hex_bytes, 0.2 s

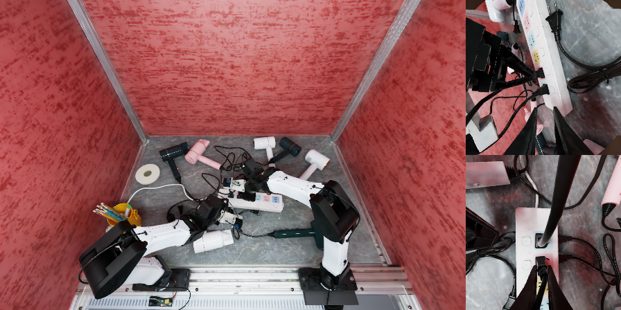R 34 808 418, -41 89 18, 13 -14 98, 15. L -31 792 364, 42 59 69, -32 81 -50, 26. Camera 877, 0 78 62, 100 0 0

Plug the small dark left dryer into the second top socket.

7FC8008077FD7EF7FDAF17A48256F57907C56FFBA5
